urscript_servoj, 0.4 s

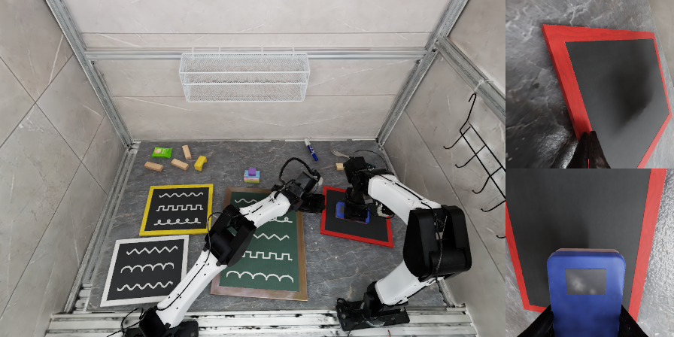R joints 0 92 60 -51 10 109, 304 -333 78, 12 -17 -98, -93 31 -17, 54. L joints -52 154 127 -20 22 -32, 365 -255 21, 10 -73 -68, -50 -62 60, 0. Camera -111 69 898, 62 -7 -78, -11 -99 1
servoj([0.0046, 1.6058, 1.0501, -0.8861, 0.1689, 1.8952]) # right
rq_move(106) # right
servoj([-0.9004, 2.6883, 2.2246, -0.3536, 0.3804, -0.5660]) # left
rq_move(255) # left

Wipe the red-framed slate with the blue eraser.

servoj([-0.0084, 1.5608, 1.0531, -0.9095, 0.1735, 1.8781]) # right
rq_move(150) # right
servoj([-0.9015, 2.6340, 2.2187, -0.3704, 0.3775, -0.5660]) # left
